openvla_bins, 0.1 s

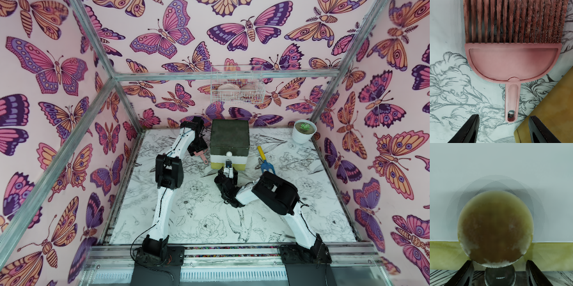R 73 146 991, 7 -55 83, 100 4 -6, 57. L -94 55 1032, 9 51 85, 87 -45 19, 51. Camera 898, -2 -63 -78

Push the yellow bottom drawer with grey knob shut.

129 134 122 127 130 128 154 128 128 128 128 128 128 139
